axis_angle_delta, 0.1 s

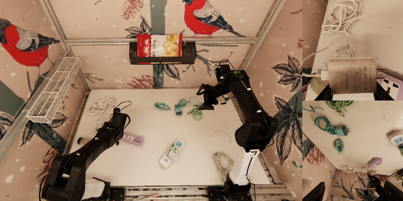R 414 -200 240, 18 50 -85, -98 9 -15, 93. L 326 296 119, 61 37 -70, 11 -92 -38, 58. Camera -119 68 882, 64 0 -77, -1 -100 -1

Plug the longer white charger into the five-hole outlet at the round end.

right position: 0.0 0.0 0.0
left position: 0.2 -3.5 3.7; rotation: 0.75 -0.39 -0.54 25.1; gripper: 1.6
